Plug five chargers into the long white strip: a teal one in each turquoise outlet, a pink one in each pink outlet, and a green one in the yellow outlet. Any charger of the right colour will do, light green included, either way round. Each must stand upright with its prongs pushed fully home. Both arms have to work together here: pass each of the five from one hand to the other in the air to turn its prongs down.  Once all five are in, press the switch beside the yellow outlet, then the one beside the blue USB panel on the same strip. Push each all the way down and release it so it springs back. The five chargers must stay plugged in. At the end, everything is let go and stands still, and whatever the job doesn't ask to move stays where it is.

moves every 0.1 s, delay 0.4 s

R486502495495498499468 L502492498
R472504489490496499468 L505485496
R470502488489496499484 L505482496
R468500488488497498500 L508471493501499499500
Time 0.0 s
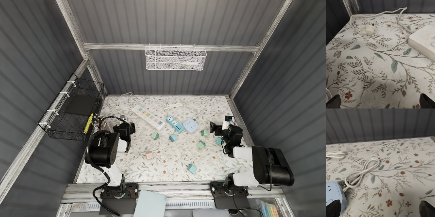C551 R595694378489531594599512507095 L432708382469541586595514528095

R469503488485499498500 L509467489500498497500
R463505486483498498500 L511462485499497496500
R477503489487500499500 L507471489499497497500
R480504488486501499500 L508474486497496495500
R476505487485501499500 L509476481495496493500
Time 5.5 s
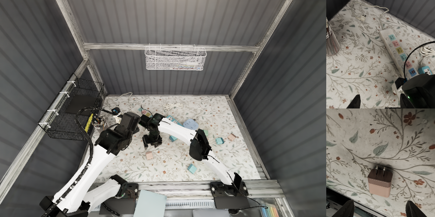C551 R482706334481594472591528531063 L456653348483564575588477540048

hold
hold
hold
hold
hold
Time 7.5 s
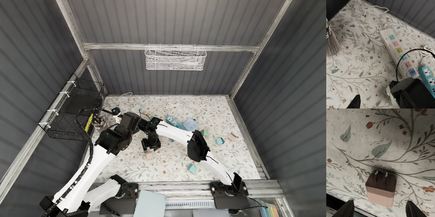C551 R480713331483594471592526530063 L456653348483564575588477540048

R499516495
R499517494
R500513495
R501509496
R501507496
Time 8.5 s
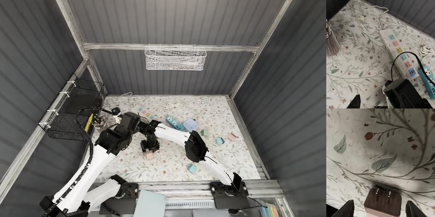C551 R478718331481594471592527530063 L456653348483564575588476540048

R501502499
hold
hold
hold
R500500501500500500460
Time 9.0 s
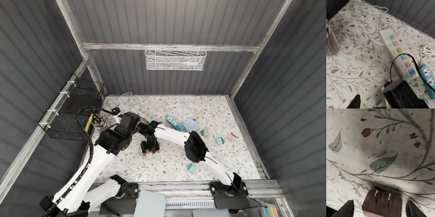C551 R479719330483594470592526530063 L456653348483564575588476540048

R500500501500500500460
R500500501500500500460
R500499501500500501460
R500499501500500501460
R500499500500500500460
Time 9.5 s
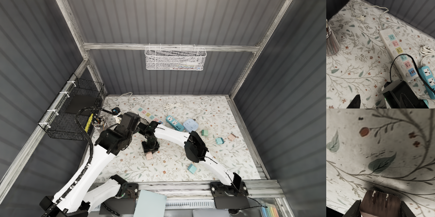C551 R479719330483594471592526530042 L456653348483564575588476540048

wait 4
R504487502
R507474503
R512462507497502502490
R515450510495504504490
R517449517490509508490
R516448521487513512490
R514449520484515514490
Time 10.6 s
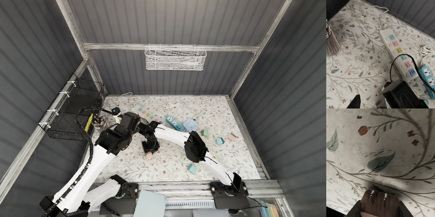C551 R480718329484594470592525530042 L456653348483564575588476540048

R513454517482516515490
R510458514480517515490 L511505501502498498500
R509459512479517515490 L521510503505496496500
R505459512482516516490 L530517505507492494500
R503458511485514515490 L531524507509488493500
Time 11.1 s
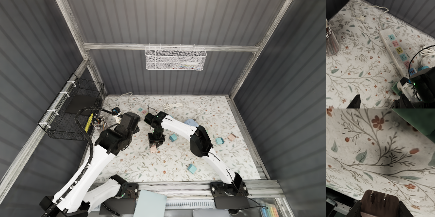C551 R488709340472588460594534509042 L456653348483564575588476540048

R502458509487512515490 L530525508510484493500
R498461505491508513490 L517517506509485494500
R499462505491508513490 L516514507511484493500
R501462507490509513490 L518515506512484493500
R504461510489511514490 L526521506512484493500
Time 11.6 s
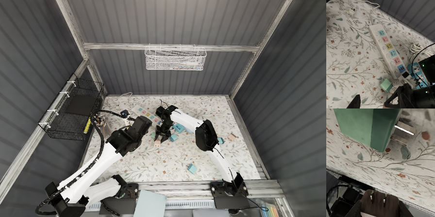C551 R493705346455575451589541481042 L471659349487562578586468540048

R503463509491509512490 L518519505509487496500
R502462510491510512490 L516517505510486495500
R501461509491510513490 L517515505511486494500
R502461509490510513490 L523518504511487495500
R501461507492508513490 L518514504510488496500
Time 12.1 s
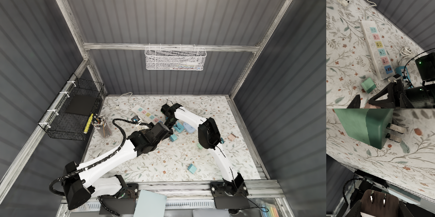C551 R496702350444565448583543464042 L484666351483556581577456546048

R503461511492509513490 L513506504511488496500
R504461510491510513490 L509500504511489496500
R504461510491510513490 L508501503509491497500
R503461509493509513490 L505503502507492499500
R499462506496506512490 L500501501506494501500
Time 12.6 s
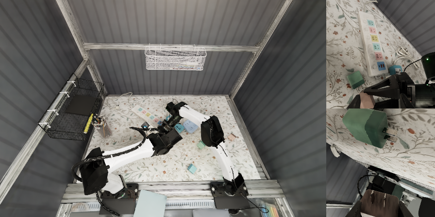C551 R498699354435556449576542450042 L494674353477550583567446551048

R499463505496505511490 L496499500505496503500
R499464505496505511490 L492498499503497504500
R501465505496505511490 L492498499502497505500
R503465507496506511490 L492498499502498506500
R503464508496506511490 L492499499502498506500
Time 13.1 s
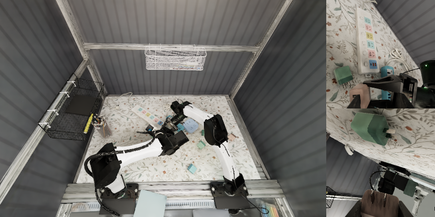C551 R500696358427547451568541438042 L499675354475547585559438551048

R501464506497505511490 L492500498501499506500
R499465503499503510490 L494501498500499505500
R498467500500501509490 L495502498499499504500
R498468499501500509490 L497503499499500503500
R498469499501500508490 L499502499
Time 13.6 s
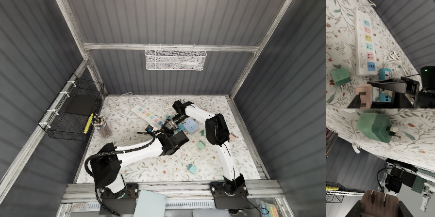C551 R502694361422542454561538431042 L498674355473544586559437551048

R499469499501500508490
R499472500501500507490
R500480500501500505490
R500491500
hold
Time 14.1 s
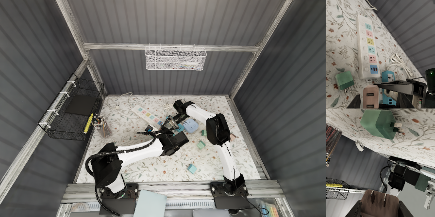C551 R501691361420539454559539430042 L497674354471543585561439551048

hold
hold
hold
R500502501
R500502501
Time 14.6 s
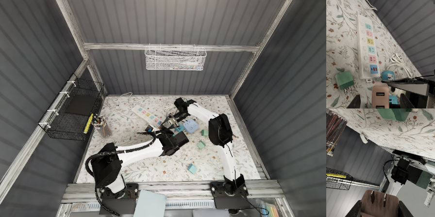C551 R501686361418535454557543430042 L497674354471543585561440551048

R500502501
R500503501
R500503500
R500503500
R500504500
R500504500
R500503500
R500503500
R500503500
R500503500
R500503500
R500503500 L502505505
R500503500 L503509510
R500503500 L504512513
R500503500 L505514513
R500503500 L504513511
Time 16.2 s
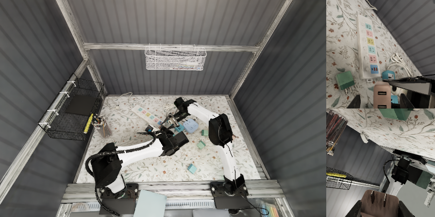C551 R501685361418535454557543430042 L497675354472543586561440551048

R500503500 L503513509
R501503500 L503513509
R501503500 L502514510
R501503500 L502515510
R500503500 L502515510
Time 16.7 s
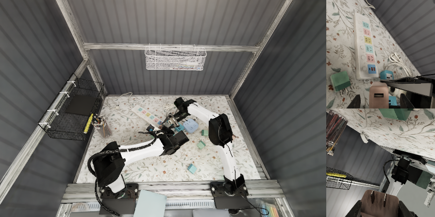C551 R501685361418535454557543430042 L499676357473542586561439549048

R500503500 L502513508
R500502500 L502511506
R500502500 L501510505
R500502500 L500509504
L500509504
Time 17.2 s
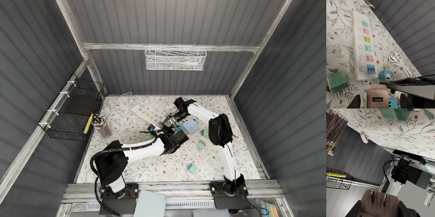C551 R501685361418535455557543430042 L499679359472542586562439549048

L499509504
L500508503
L500505501
hold
hold
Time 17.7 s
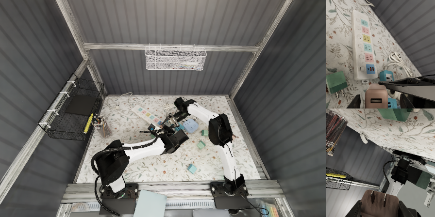C551 R501686361418535454557543430042 L499680360472543586562439550048

hold
hold
L500500500501499500460
L500499500501499500460
L500499500501499500472
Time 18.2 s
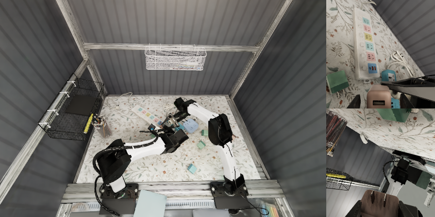C551 R501686361418535454558543430042 L500681360472544586562440551048

L500498501501499499476
L500498500501499499476
L500498500501499499476
hold
hold
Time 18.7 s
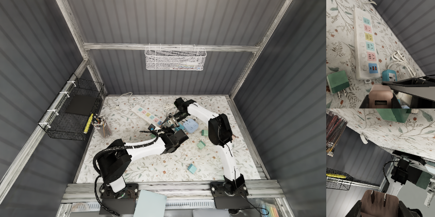C551 R501686361418535454557543430042 L499682360472544585562440551025

R500499500500500500522 L500498501
R500499500500500500522 L500498501
R500499500500500500521 L500498500
L500497500
L500496501
L500496501
R511495505 L498497499
R521490511 L495499498
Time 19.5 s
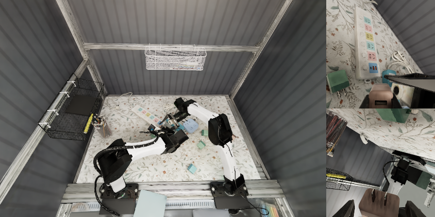C551 R501686361418536455557543430063 L499682360472544585560439551025

R528488515 L492500496
R532490514 L490501495
R532499503497501496500 L487502504497500502490
R531505493497503492500 L486500514493500502490
R536511488497505487500 L484501528488499502490
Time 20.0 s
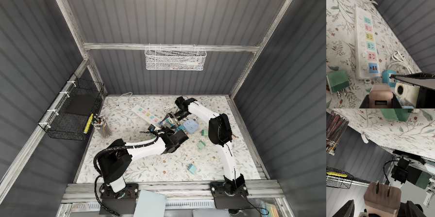C551 R505683365418536456557545431063 L499683360472544585560439552025

R542507488500507484500 L487503536483500502490
R538496493505508485500 L493507533481502503490
R541495497507509484500 L493516531478504505490
R543500497506510483500 L492520529475505506490
R539505497504509483500 L492518526477505505490
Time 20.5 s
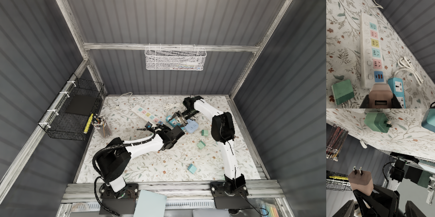C551 R518688364420541457557534425063 L492682368466548581558444559025

R541508496503510482500 L491517528476504505490
R543508497503510481500 L490518528475504505490
R540506495503510483500 L491517526477504504490
R543505496503510482500 L488518525476503504490
R544507495503511481500 L487518523474503504490
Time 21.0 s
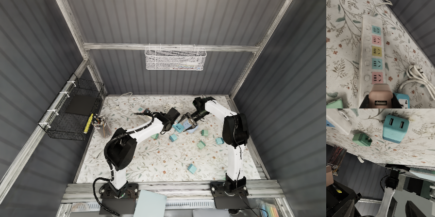C551 R533689363425557468554527421063 L488684383461562568560461570025

R541507495503510482500 L490516521476503504490
R543508494502510482500 L491520513477503504490
R545508494502511481500 L492522505477503504490
R543508494502510482500 L496521501480503503490
R545508493502510481500 L500524493483503502490
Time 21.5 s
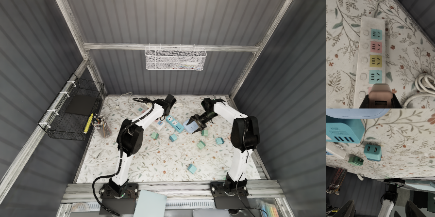C551 R548693362435572477549517415063 L483687399457573552559479578025

R546508494503511480500 L503526484485503501490
R543508494502510481500 L505525481488502500490
R545508494502511481500 L508523484491502499490
R547509494502511480500 L509525484492501499490
R544508493502511481500 L511521486494501498490
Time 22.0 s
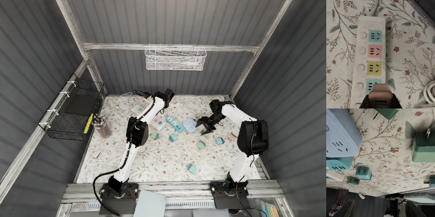C551 R564697360448584485542509410063 L482693403453579540560495580025

R546508493502511480500 L511516489496501498490
R548508493502511480500 L509512492496501497490
R545508494502511481500 L507509494497501497490
R544507494502511481500 L505508495497500497490
R540506494503510482500 L505508495497500497490
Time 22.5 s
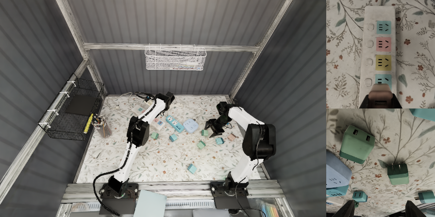C551 R579700358465593491532502405063 L482698399452580536561501579025

R537505494503509483500 L505508495497500497490
R533503495502508485500 L505508495497500498490
R526501497502506488500 L504506496
R522501497502506489500 L503504497
R520501495502505491500 L501504498
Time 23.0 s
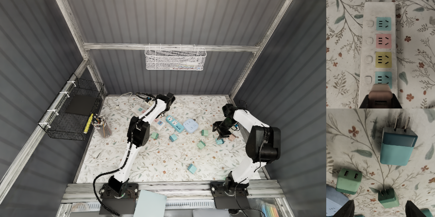C551 R593704356481598494522498402063 L483698399453581536561501579025

R519501495501505491500 L499503498
R518499496502505492500 L498503499
R517498496502505492500 L498501499
R516499495502505492500 L498501499
R516499495502505492500
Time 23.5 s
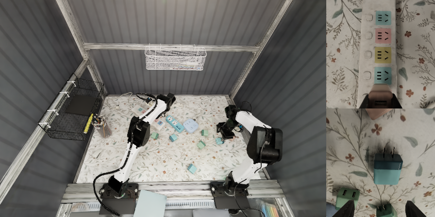C551 R599706356490599495517497402063 L484699398455582535561501579025

R513498496501504493500
R510497496501503494500
R508497496501503495500
R507497496501503495500
R507496497501503496500
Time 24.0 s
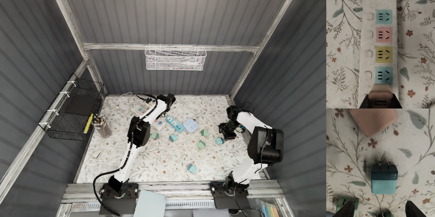C551 R603707356494600496514497401063 L484700398454582534561502579025

R507497497502503496500
R506497497501502496500
R504498497501502497500
R502499499
hold
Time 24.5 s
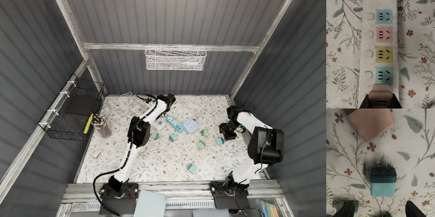C551 R604707356496600496513497401063 L484700398454582534561502579025

hold
hold
hold
R500505500 L504502496
R500510500 L509504493501500501490
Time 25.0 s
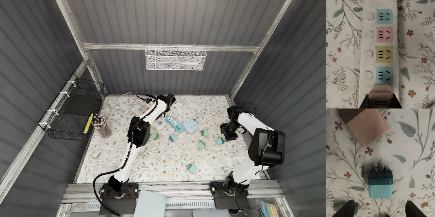C551 R605706355499600497511497401063 L484700398454582534561502579025

R500519500 L509505493
R501523501 L510501497
R501521503 L507498500504500500490
R502521504 L504496503504500499490
R502521504 L503496503503500499490
R502522501498499501500 L503496503503499498490
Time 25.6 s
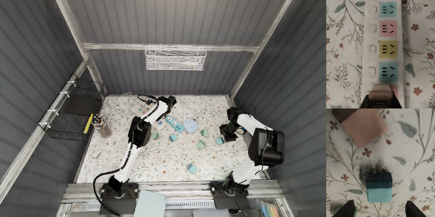C551 R605710354499600497511498401063 L486703395452582532562505579025

R501520501 L503496503503499498490
R501517501 L503496503503499498490
R501516501 L503496503502500498490
R500517500 L502496502
R500518499498498501500 L501496501
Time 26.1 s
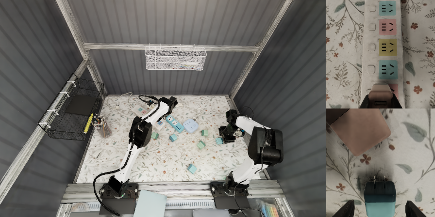C551 R605715355500600499510499401063 L486703395452581533562505579025

R500516499498498501500 L501496500
R500513499498498501500 L501496500
R500510500498498501500 L501496500
R500509499497498501500 L501496500
R500509498497498501500 L501496500
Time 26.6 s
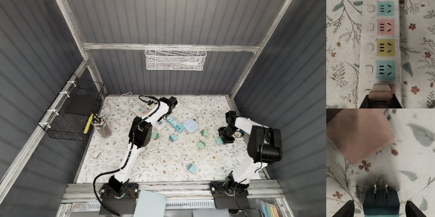C551 R606718355500600499510500401063 L486703395452581534561503579025

R500509497497498501500 L501496500
R500507498498498501500 L501496500
R499503499 L501496500
R499502499 L500496500
L500496500
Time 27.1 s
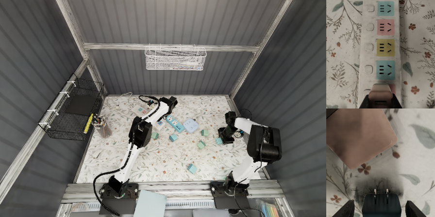C551 R606720355499600498511498401063 L486703395452581534561503579025

L500496500
L500496500
L500497500
L500498500
hold
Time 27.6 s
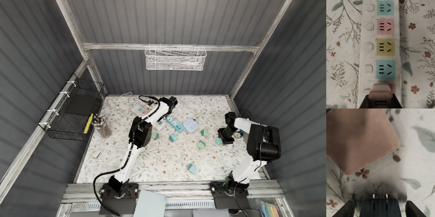C551 R606721355499600498512498401063 L487703395453581534561503579025

hold
hold
hold
R500499500500500500460 L500504500
R500500500500500500460 L501507499
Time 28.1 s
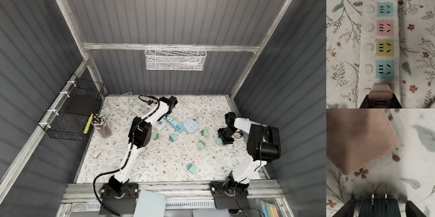C551 R606721355499600498512498401063 L487702395453581534561502579025

R500499500500500500460 L500509499
R500499500500500500461 L500511499
R500499500500500500461 L500512500
R500499500500500500461 L501511500
L501510500
L501511500
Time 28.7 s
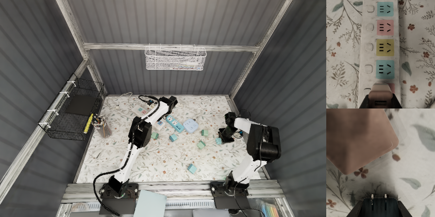C551 R606721355499600498512498401040 L486703395453581534561503579025

L501515498
L501521497498500500490
L501527496
L501531495496500500490
L502535494495500500490
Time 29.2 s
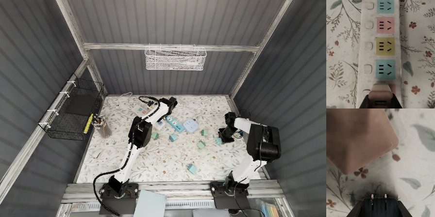C551 R606721355499600498512498401040 L487705395453581534561502579025

L502535494494500500490
L502538494494500500490
L501542493493500500490
L501544492492500500490
L502547491492500500490
